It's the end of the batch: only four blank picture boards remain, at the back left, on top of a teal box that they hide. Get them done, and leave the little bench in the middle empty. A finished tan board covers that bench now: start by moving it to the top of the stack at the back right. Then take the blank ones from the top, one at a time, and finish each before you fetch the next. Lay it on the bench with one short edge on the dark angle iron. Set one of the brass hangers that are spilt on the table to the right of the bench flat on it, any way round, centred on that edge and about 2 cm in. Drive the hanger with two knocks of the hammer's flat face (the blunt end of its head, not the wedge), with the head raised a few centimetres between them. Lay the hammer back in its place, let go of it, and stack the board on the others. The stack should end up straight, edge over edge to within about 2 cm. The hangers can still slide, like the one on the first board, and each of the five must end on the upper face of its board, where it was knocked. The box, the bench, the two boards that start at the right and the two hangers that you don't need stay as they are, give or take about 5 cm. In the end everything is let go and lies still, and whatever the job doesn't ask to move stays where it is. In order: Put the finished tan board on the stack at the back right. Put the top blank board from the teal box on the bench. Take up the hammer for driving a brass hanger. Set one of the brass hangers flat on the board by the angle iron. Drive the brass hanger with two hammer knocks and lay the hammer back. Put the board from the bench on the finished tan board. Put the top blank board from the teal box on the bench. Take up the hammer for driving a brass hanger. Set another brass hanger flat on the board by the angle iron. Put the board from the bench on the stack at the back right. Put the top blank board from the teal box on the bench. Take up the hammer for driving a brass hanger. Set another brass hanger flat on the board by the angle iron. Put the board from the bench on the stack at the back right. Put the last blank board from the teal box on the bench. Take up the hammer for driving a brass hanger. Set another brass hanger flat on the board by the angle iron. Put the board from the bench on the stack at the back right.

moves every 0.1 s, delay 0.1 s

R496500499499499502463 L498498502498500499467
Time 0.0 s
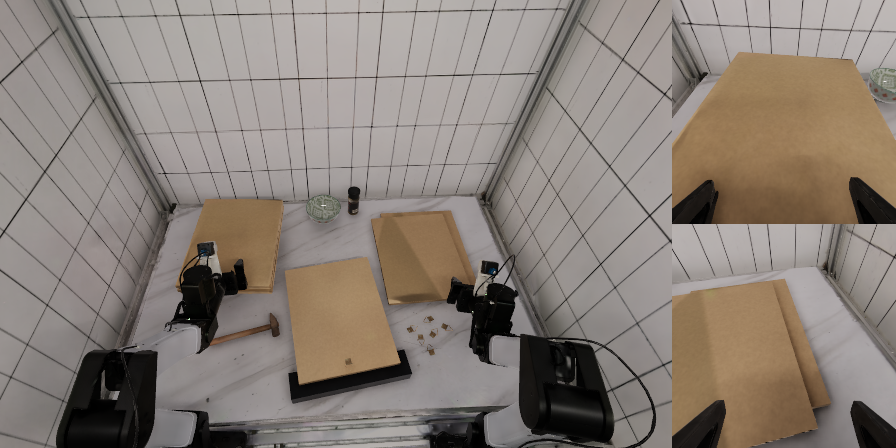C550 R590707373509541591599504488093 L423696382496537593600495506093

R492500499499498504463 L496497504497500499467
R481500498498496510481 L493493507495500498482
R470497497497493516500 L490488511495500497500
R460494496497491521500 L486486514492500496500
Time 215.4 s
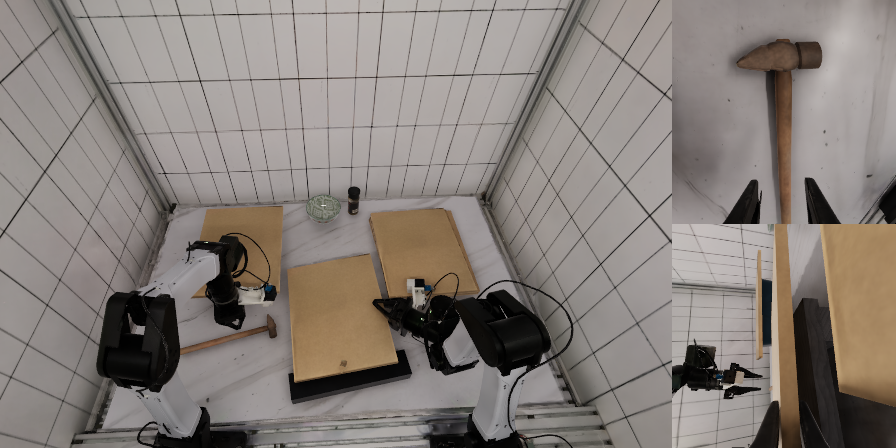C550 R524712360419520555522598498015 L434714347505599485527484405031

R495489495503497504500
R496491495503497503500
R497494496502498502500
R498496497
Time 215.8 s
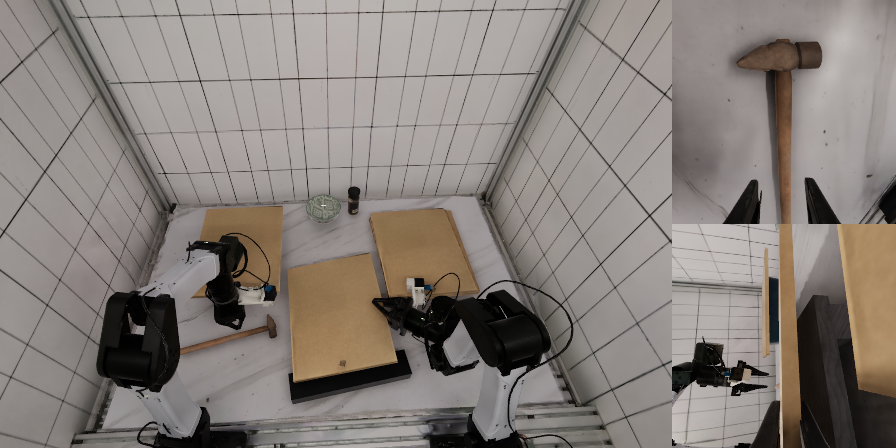C550 R524710360418516554519598499015 L434714347505599485527484405031

R498498498
R499499499
R499500500501499500494
R499501500500500499494
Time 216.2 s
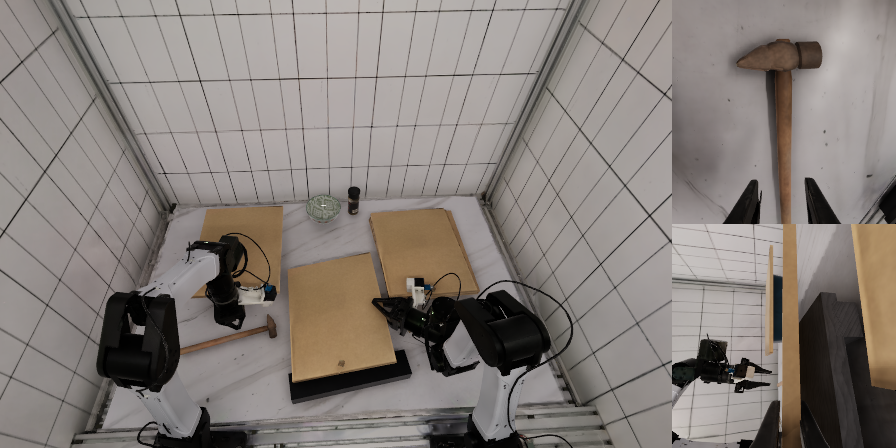C550 R523709359417515554518598501012 L434714347505599485527484405031

hold
hold
hold
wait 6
R501491503502500502489
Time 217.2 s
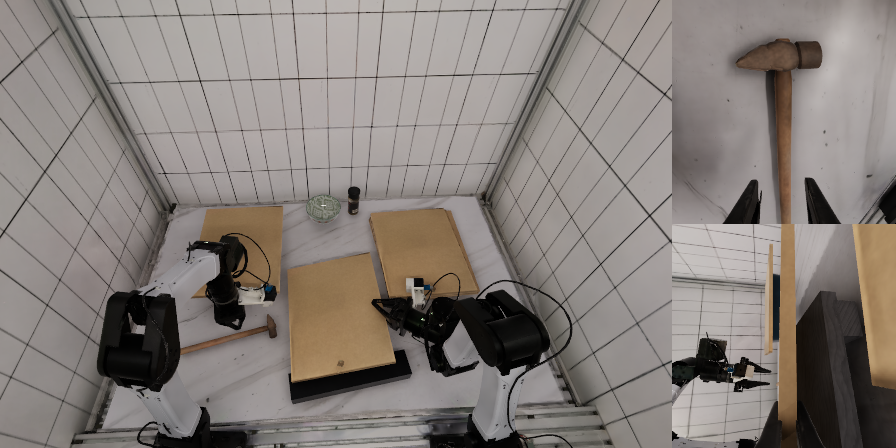C550 R523710359417515553518598501010 L434714347505599484527484405031

R501482504504499503489
R503469508506499505490
R505456511508499507490
R510448515509499508490
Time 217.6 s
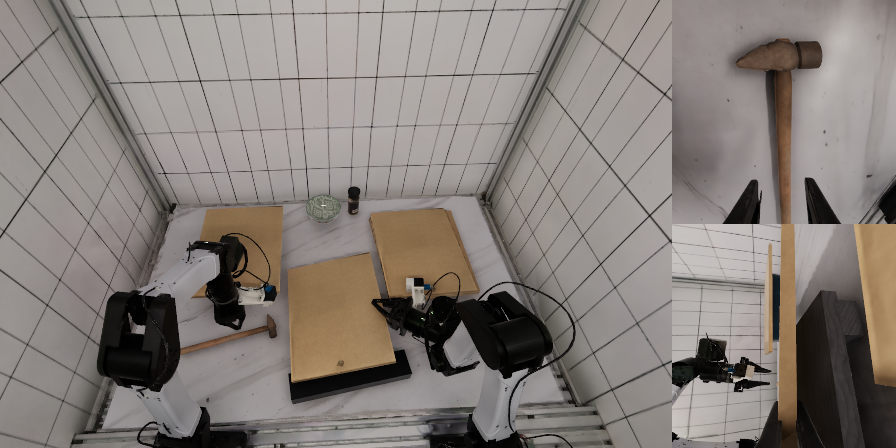C550 R523709359417516553519598499010 L434714347505599484527484405031

R512441518510498510490
R521446524509499509490
R528455527507500508490
R534467527504500506490
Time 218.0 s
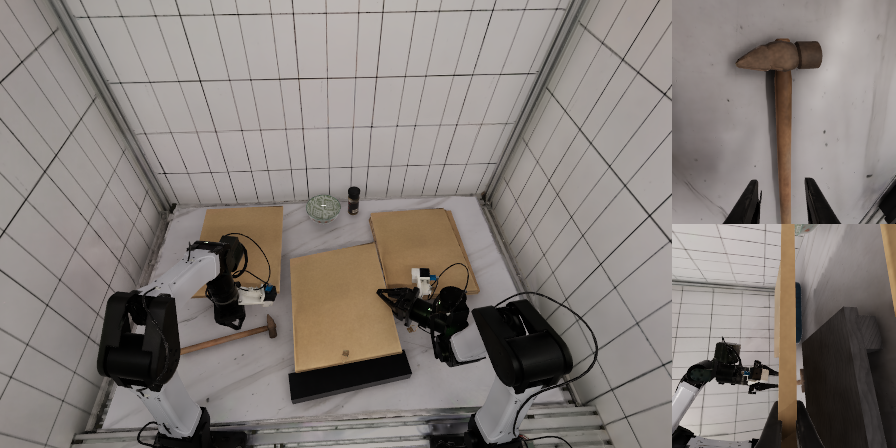C550 R528700364417512554515599502010 L434714347505599484527484405031

R537476526502500505490
R530478521503499504490
R530480521503498503490
R532485521503498502490
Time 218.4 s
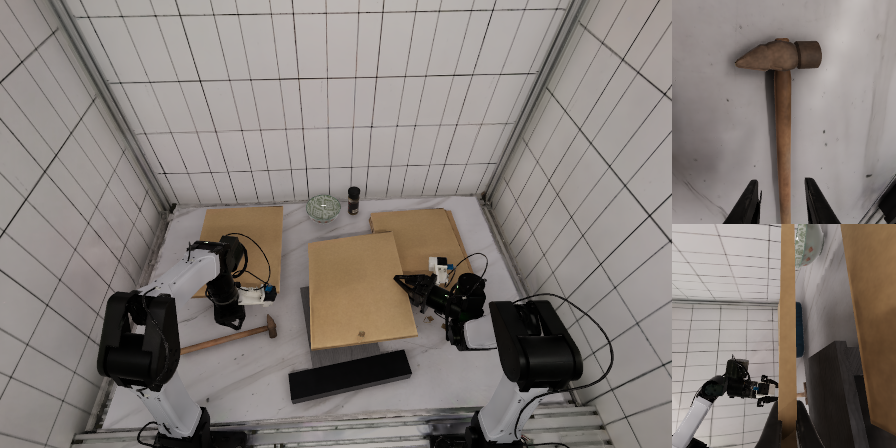C550 R538698371419512558513599499010 L434714347505599484527483405031

R531488520503497502490
R535490522503499502490
R537491523502499502490
R533490521502498501490
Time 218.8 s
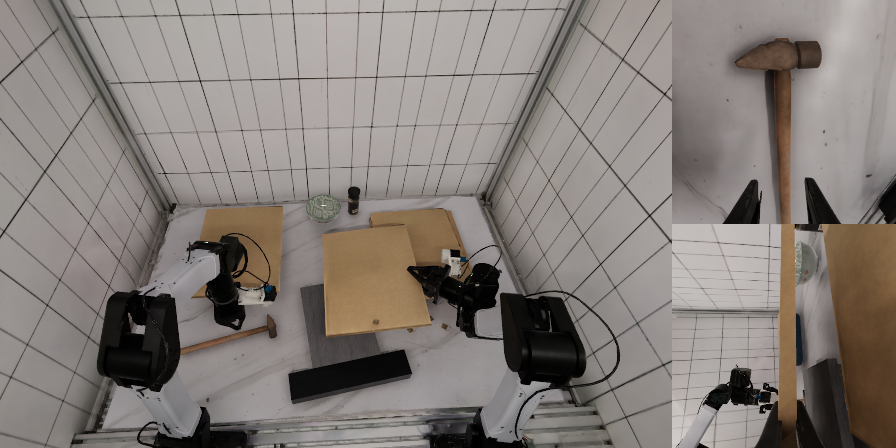C550 R550698378421512559513599497010 L434714347505599484527483405031

R535488522503498501490
R536489522503498501490
R533491519502497502490
R535492520501498502490
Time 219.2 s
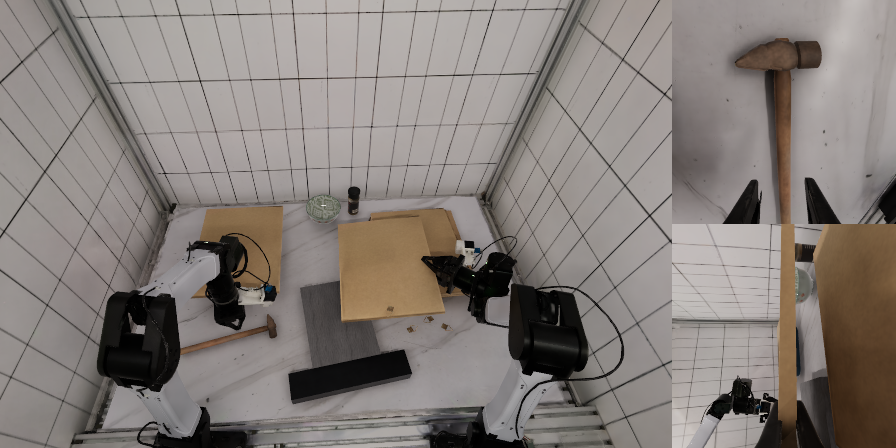C550 R559697385422512562514599497010 L434714347505599484527483405031

R537492520501498502490
R534491519502497502490
R536492520502497501490
R535493520502497500490
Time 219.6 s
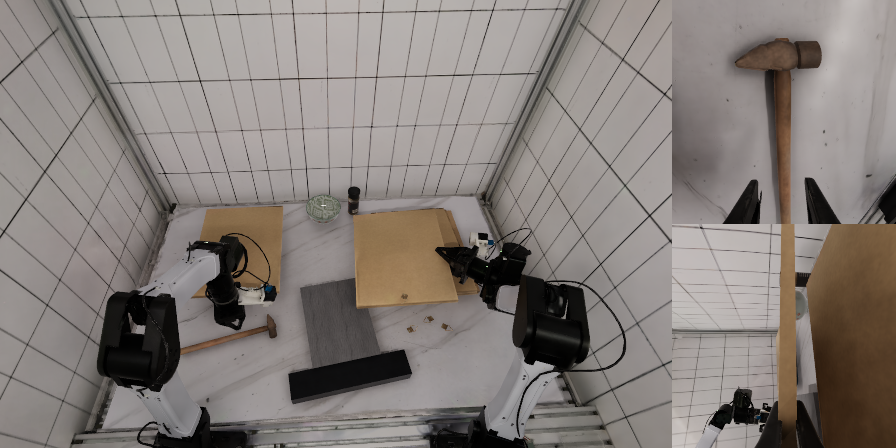C550 R571697394425513564514599497010 L434714347505599484527483405031

R530493517501496501490
R526494514501496501490
R521495511501495501490
R517495509501494501490
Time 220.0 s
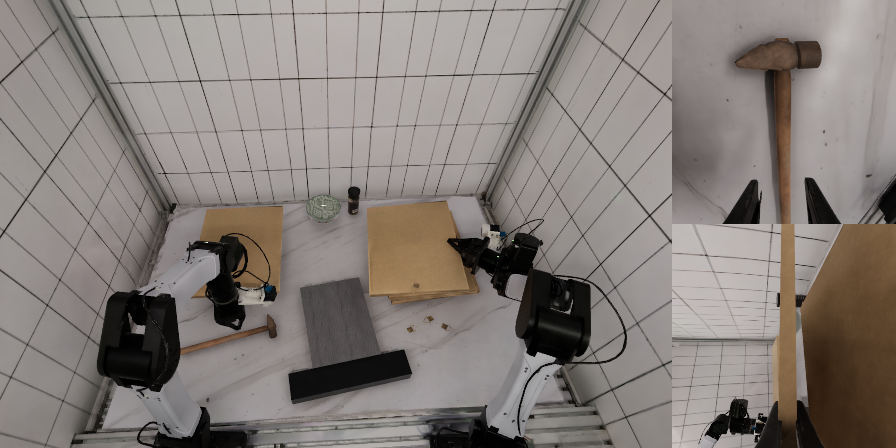C550 R579697400426515566517598497010 L434714347505599484527483405031

R515494507501494501490
R513493505501494502490
R511492503501494503490
R510492502501494503490
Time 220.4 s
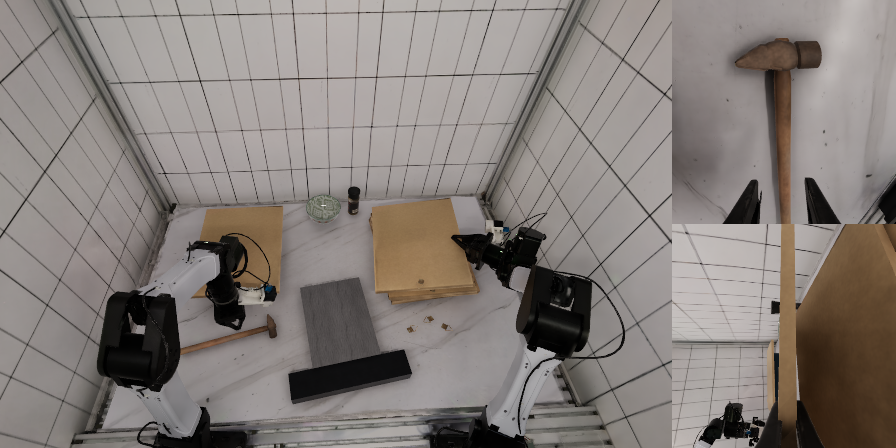C550 R583699404427517566520598497010 L434714347505599484527483405031

R510491502502494503490
R510490502502495503490
R510489502502495503490
R508489500502495504490
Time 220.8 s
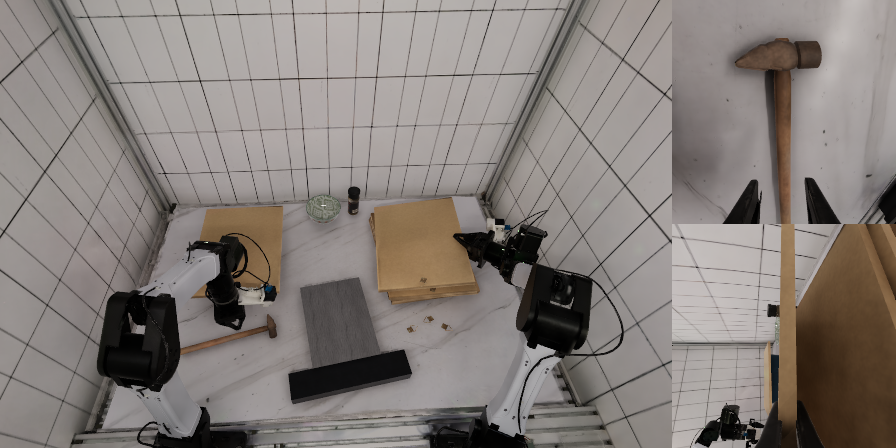C550 R585700406427519566522597496010 L434714347505599484527483405031

R507489499502495504490
R506489498502495504490
R505489498502495505490
R505488498503495505490
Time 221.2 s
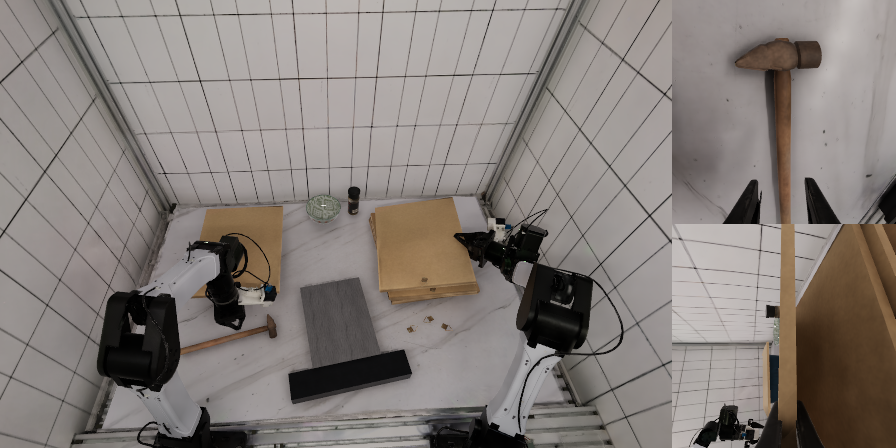C550 R585700406427520565523597496010 L434714347505599484527483405031

R505487498503495505490
R504487498503495505490
R500487497503495504490
R496490496502495503490
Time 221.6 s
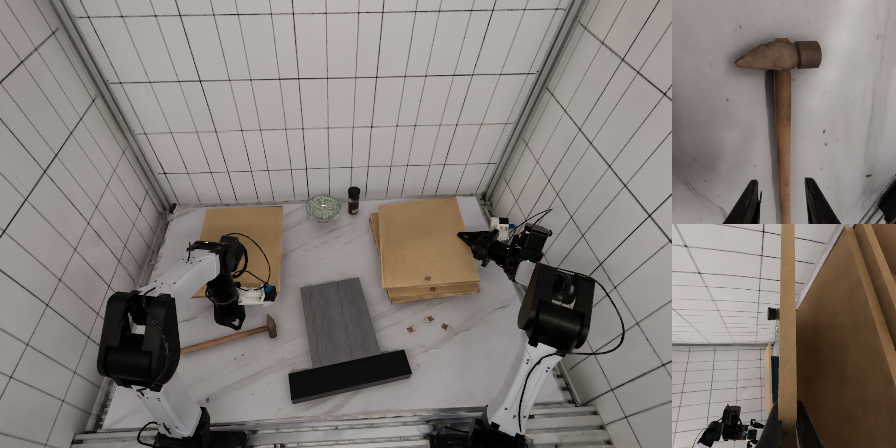C550 R588698407427517566521598497010 L434714347505599484527483405031

R493494496501495502490
R495498497500497502490
R497499499
hold
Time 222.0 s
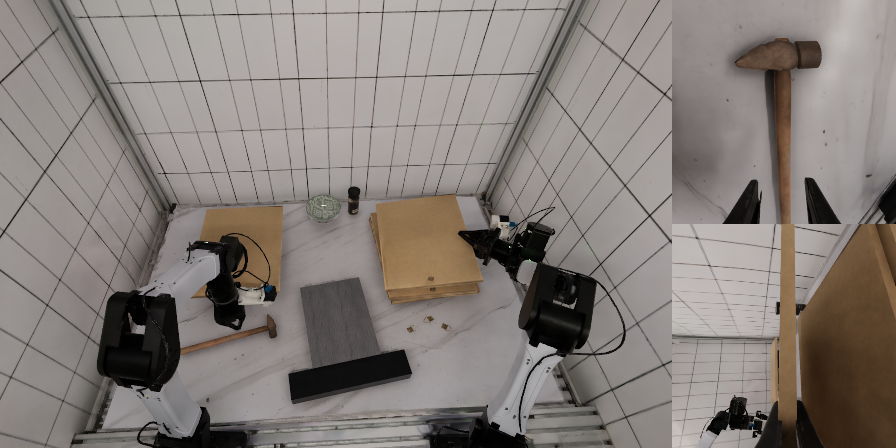C550 R587697406424515563518598500010 L434714347505599484527483405031

R501502501
R501502501
R501502501
R501502501
R501502501
R501502501
R501502501
R501502501
R502504502500500499490
R503506503
R505511504500498499490
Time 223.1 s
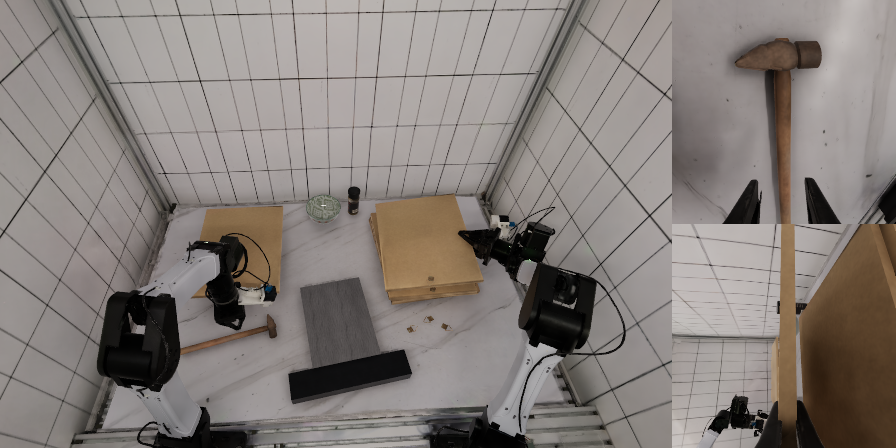C550 R587697406423514563518598500010 L434714347505599484527483405031

R505516505499497499490
R503520503499496500490
R500522500499497500490
R498520497499497501490
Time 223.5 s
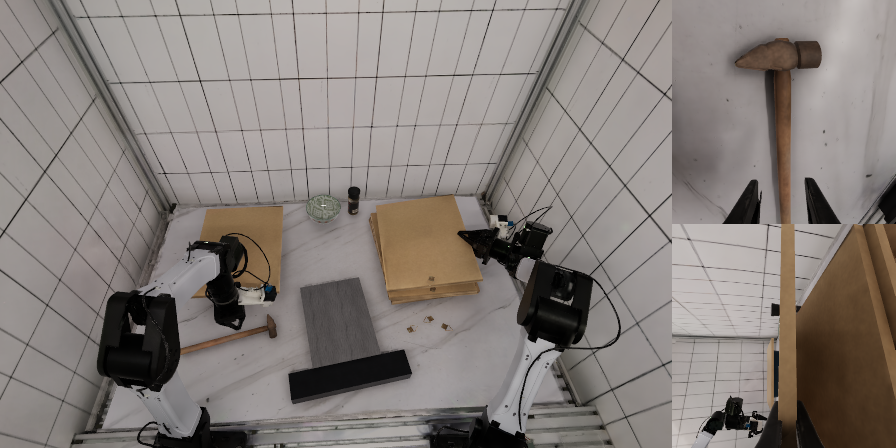C550 R588701408423516562519598499010 L434714347505599484527483405031

R498515496
R498508496501497501506
R498506496
R498506496
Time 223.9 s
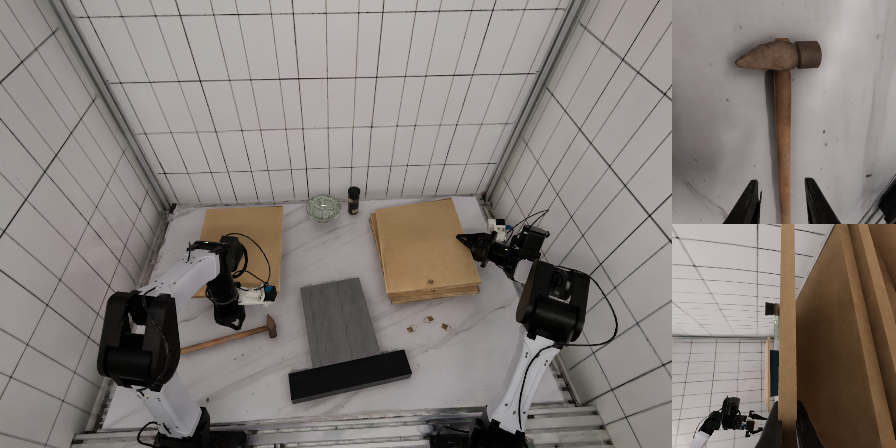C550 R588704408423516561519598499010 L434714347505599484527483405031

R498505496
R498505496
R498505496500498501514
R498505496
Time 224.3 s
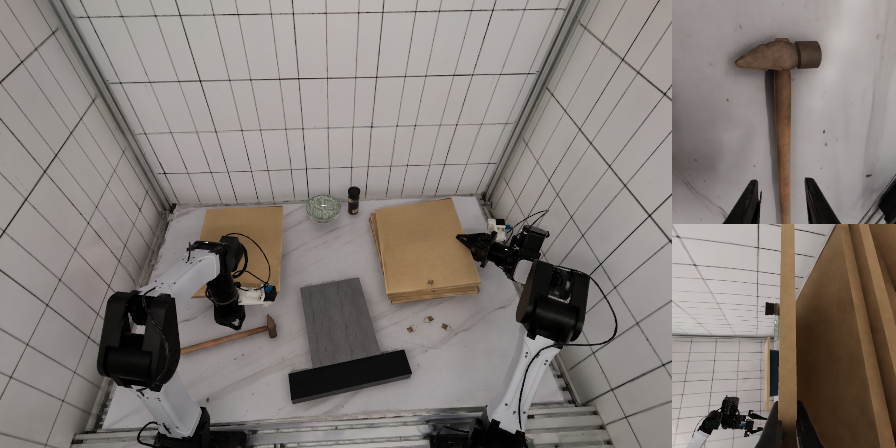C550 R588704408422515561519598500014 L434714347505599484527483405031

R499506497500499500495
R500507499499500499486
R500507500499501499492
R500506500
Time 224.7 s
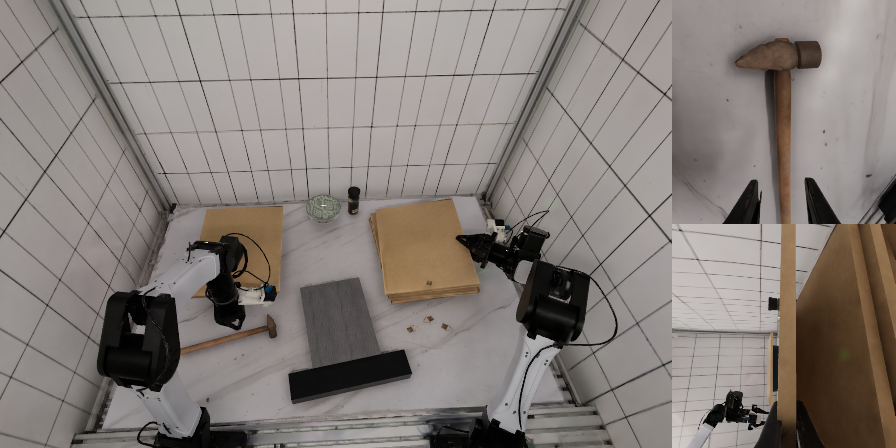C550 R588704407420514559517599500011 L434714347505599484527483405031

R500504501
R501504500
R501505502500501495529
R501505503500501492529
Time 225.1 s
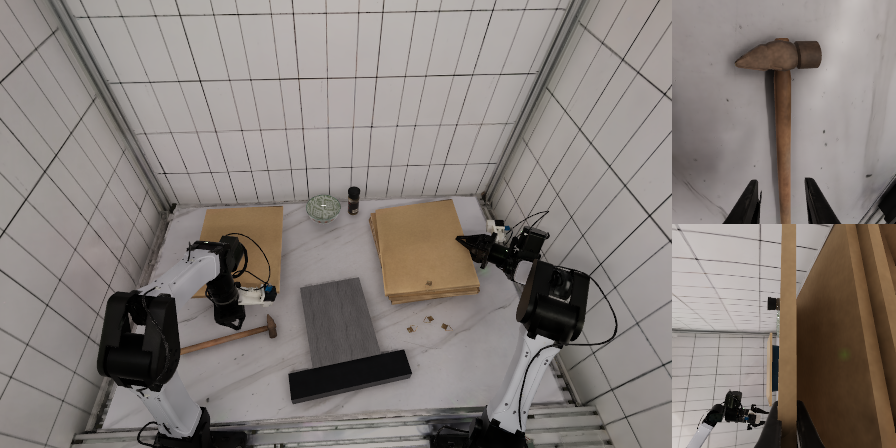C550 R588705407420514559518598501017 L434714347505599484527483405031

R502506506501501486516
R504505510504502480500
R505505512505502475500
R503507513505502473500
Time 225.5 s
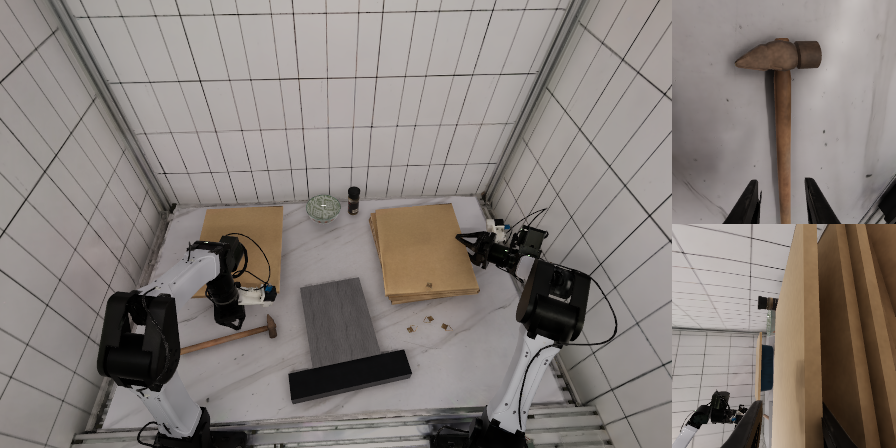C550 R589707408423523559530595502040 L434714347505599484527483405031

R503506512505501471500
R503506512505501471500
R503504512505500471500
R504502512505500472500
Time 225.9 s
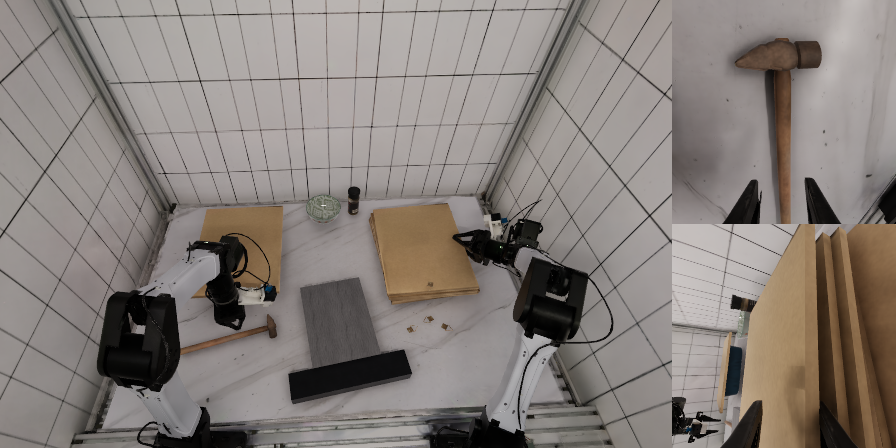C550 R589710411429537560550587506040 L434714347505599484527483405031

R507497511505500477500
R510497508503501482500
R514496506501501488500
R516496504500501492500
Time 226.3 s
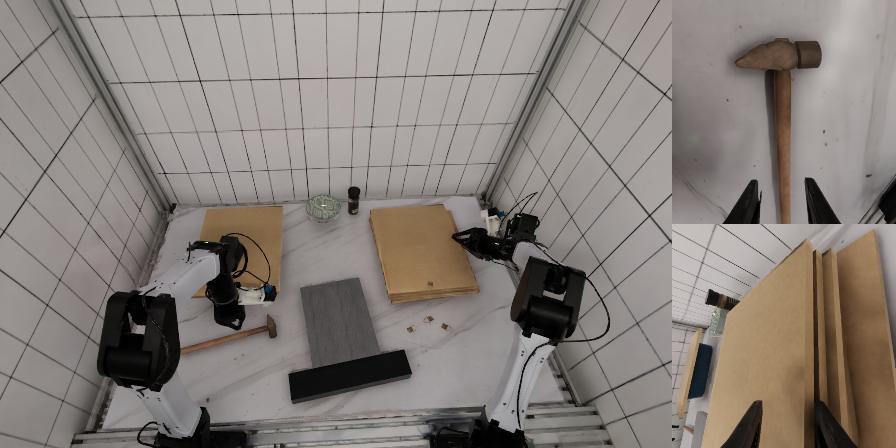C550 R591710414436546562566575512040 L434714347505599484527483405031

R519499503499502495500
R519509499495502497500
R517502491493503499500
R513491484492503500500
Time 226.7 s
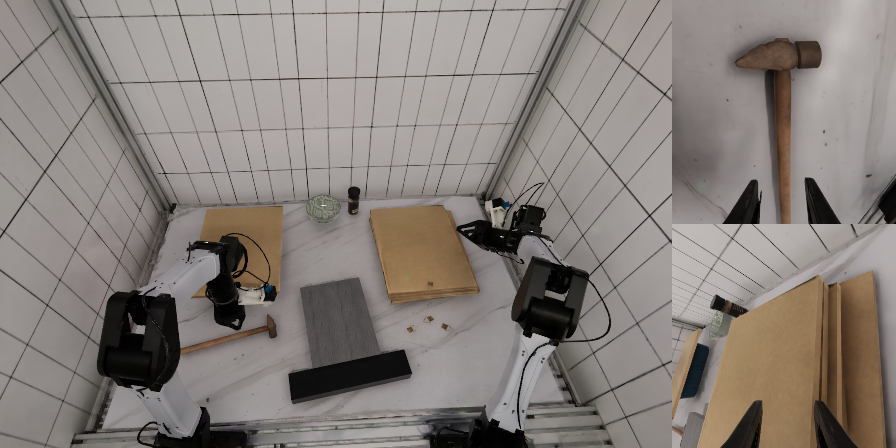C550 R595705416438546563569571517040 L434714347505599484527483405031

R489476485492502501532
R468459489493501501532
R452445494496501501517
R440443497496502501500
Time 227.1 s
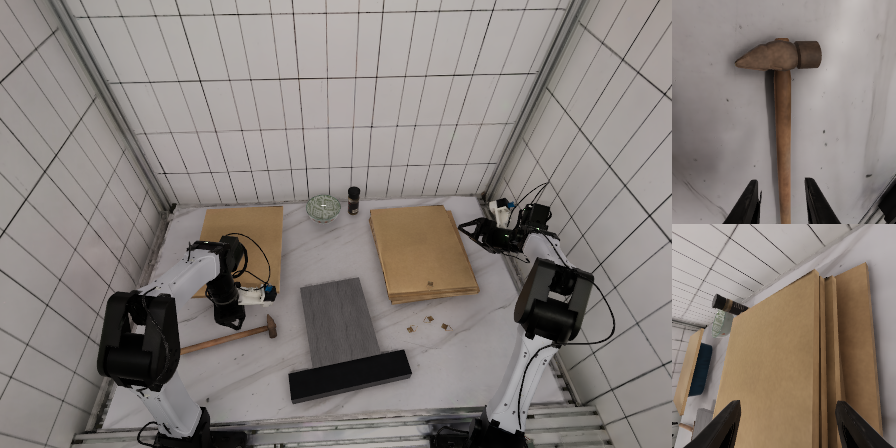C550 R591697414436547561567572515071 L434714347505599484527483405031

R442460496494503502500
R454478497492505503500
R465489498491507503500
R480496499492508501500
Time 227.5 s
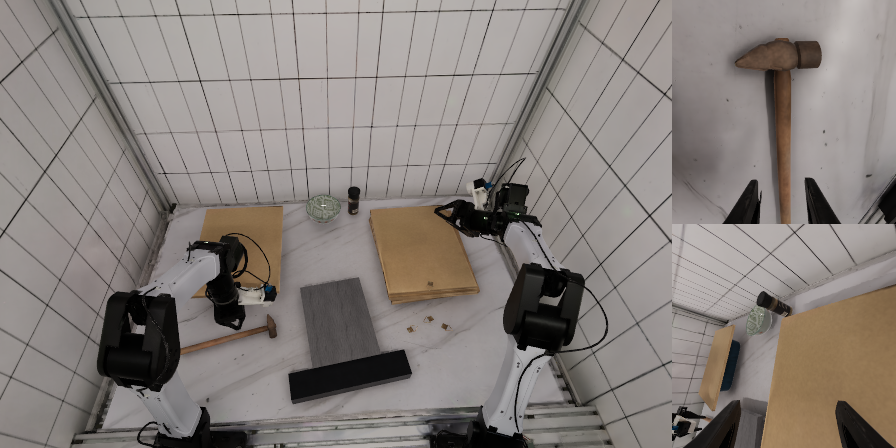C550 R571685413432545558564575518071 L434714347505599484527483405031

R479494499494508501500
R471490499496507501500
R463487499497506501500
R472488500498506501500
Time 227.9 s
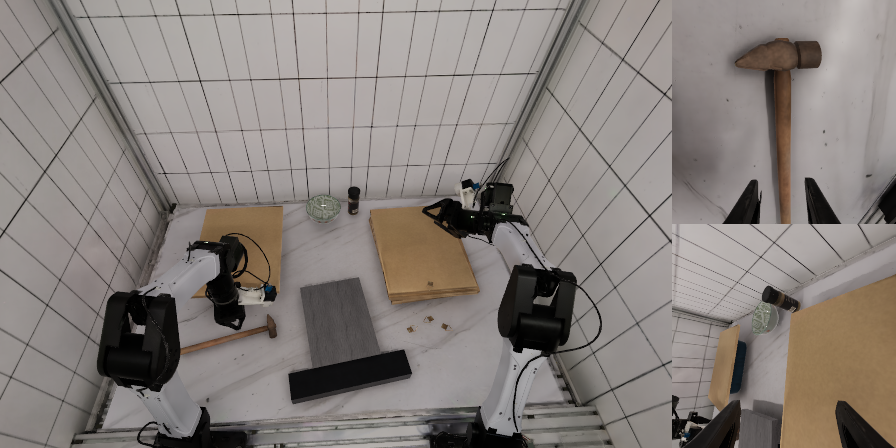C550 R563685413432546557562577513071 L434714347505599484527483405031

R472491501499507501500
R472495502498508502500
R466497502498508503500
R474495503499507502500
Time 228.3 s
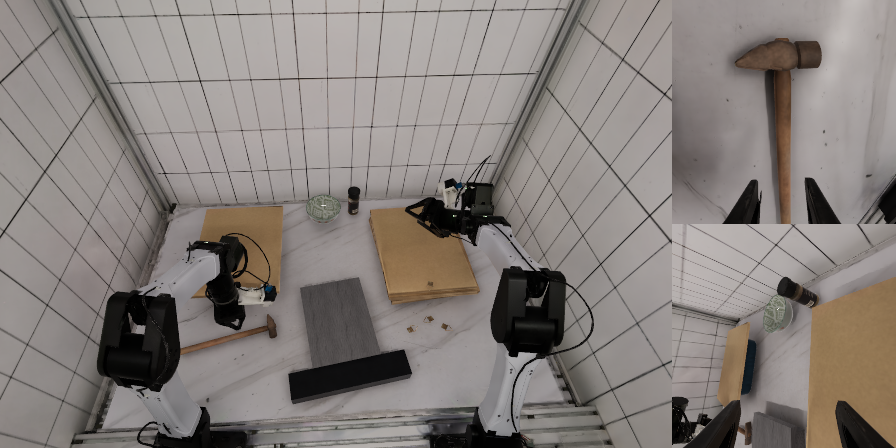C550 R551684413430544556560579512071 L434714347505599484527483405031

R472495502500506502500
R473496503500507503500
R467499503500507504500
R475498502500507503500
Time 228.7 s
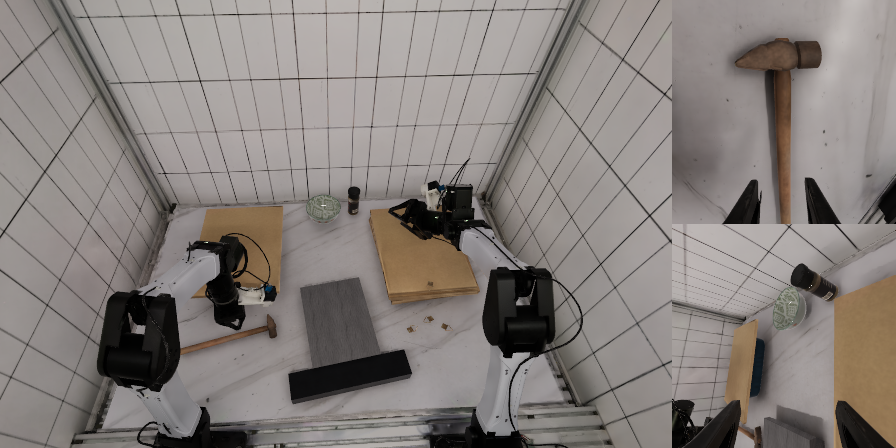C550 R540685412428542555557582512071 L434714347505599484527483405031

R473500502501507503500
R473503504500508504500
R468507504500508505500
R475505504500507504500
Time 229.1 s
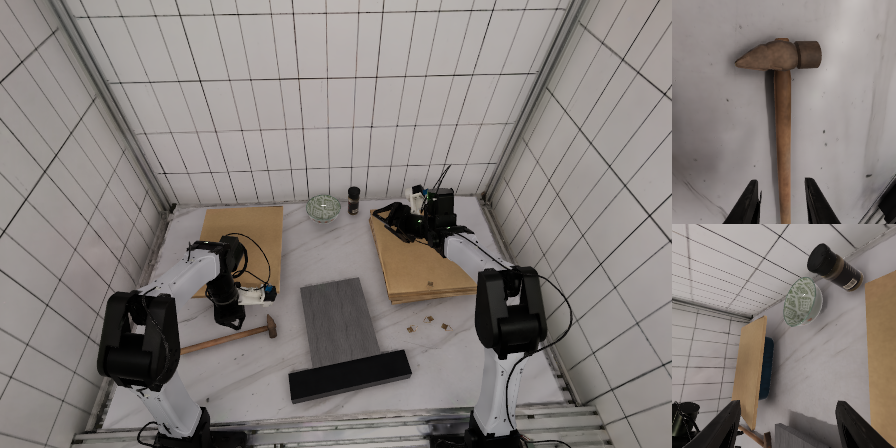C550 R528686411426539554553584512071 L434714347505599484527483405031

R474510505499507505500
R474518506498507505500
R468525506496507506500
R475527504495507505500
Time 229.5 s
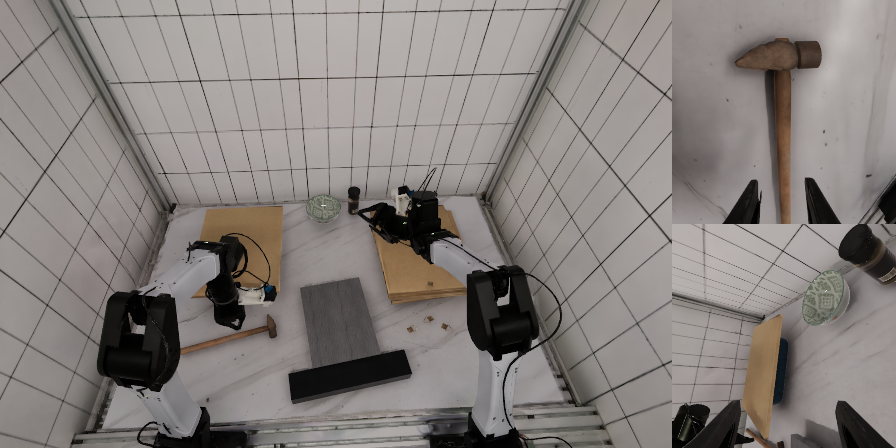C550 R518686411423533555548587515071 L434714347505599484527483405031

R473527503495506505500
R474524504496507506500
R469524505497507507500
R476522504497507506500
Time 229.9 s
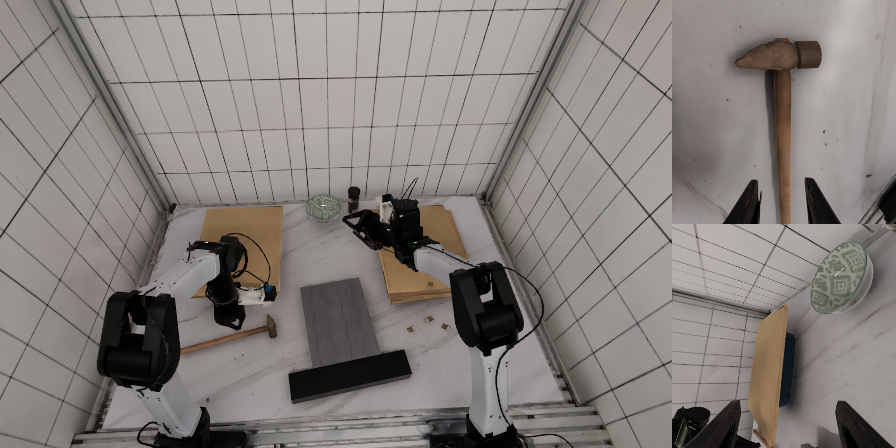C550 R507691410420530553542590513071 L434714347505599484527483405031

R474524502496506506500
R473523503496506507500
R469524504496506508500
R475520503497506507500
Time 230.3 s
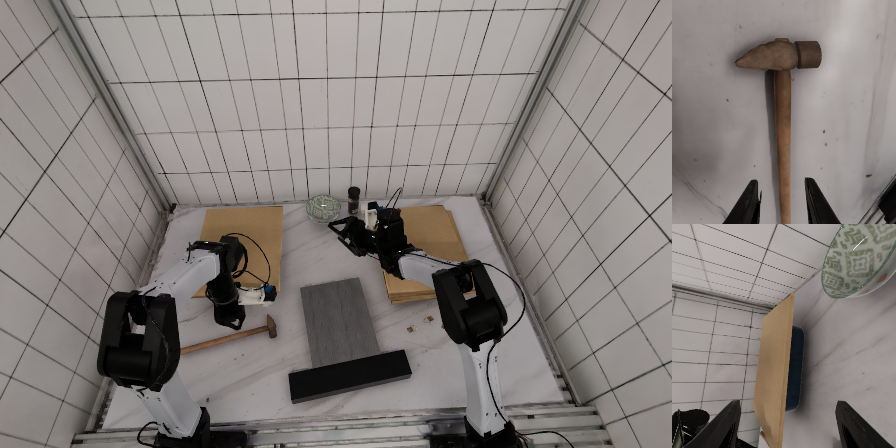C550 R496697408418526551536592512071 L434714347505599484527483405031

R473516503497506508500
R471510505498506509500
R466510506498506510500
R473510506498506508500
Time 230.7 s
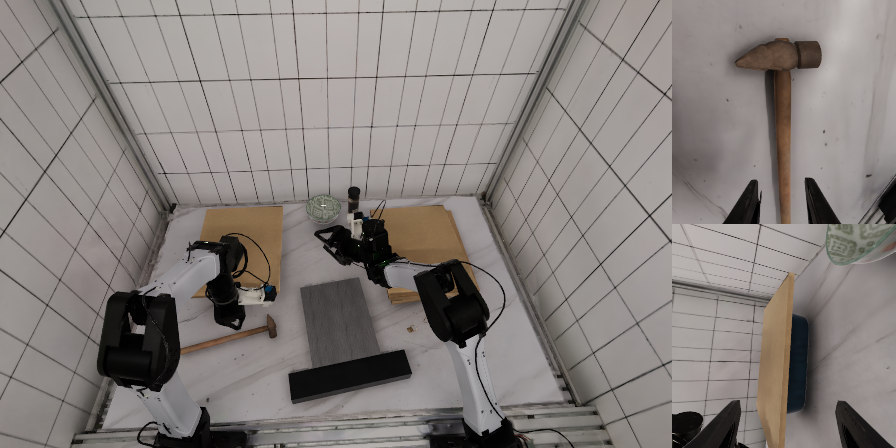C550 R486703405415522548530595509071 L434714347505599484527483405031

R473510504498505509500
R476507505498506509500
R476505506498506509500
R477506504497506508500
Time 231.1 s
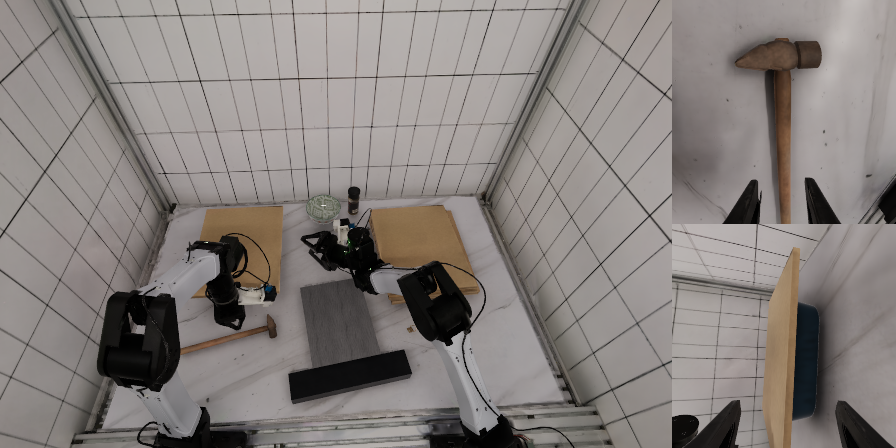C550 R476706404413517546523597508071 L434714347505599484527483405031

R480506504497506507500
R489504506498506506500
R493504508498507505500
R495504508498507504500
